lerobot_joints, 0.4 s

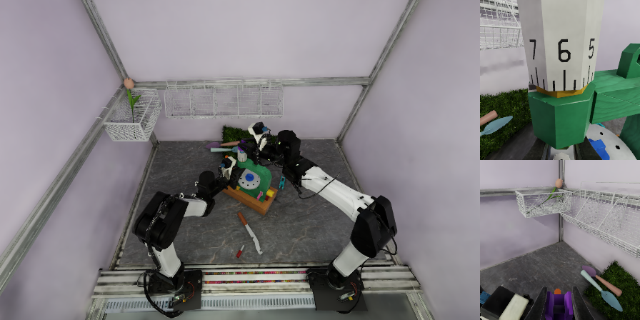R joints 35 96 81 9 -23 -3, 407 40 346, 54 83 -11, 84 -55 -1, 22. L joints -29 101 41 62 24 0, 402 45 200, 66 -75 2, -75 -66 0, 21. Camera -113 59 888, 63 -1 -78, -2 -100 0
{"right_j1.pos": 35.2, "right_j2.pos": 95.7, "right_j3.pos": 80.8, "right_j4.pos": 8.6, "right_j5.pos": -23.3, "right_j6.pos": -2.9, "right_grip.pos": 24, "left_j1.pos": -28.8, "left_j2.pos": 100.8, "left_j3.pos": 40.7, "left_j4.pos": 62.2, "left_j5.pos": 24.1, "left_j6.pos": 0.2, "left_grip.pos": 23}

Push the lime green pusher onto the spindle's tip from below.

{"right_j1.pos": 35.1, "right_j2.pos": 95.8, "right_j3.pos": 80.9, "right_j4.pos": 7.9, "right_j5.pos": -23.6, "right_j6.pos": -2.7, "right_grip.pos": 16, "left_j1.pos": -28.8, "left_j2.pos": 100.7, "left_j3.pos": 40.7, "left_j4.pos": 60.6, "left_j5.pos": 24.0, "left_j6.pos": 0.0, "left_grip.pos": 16}
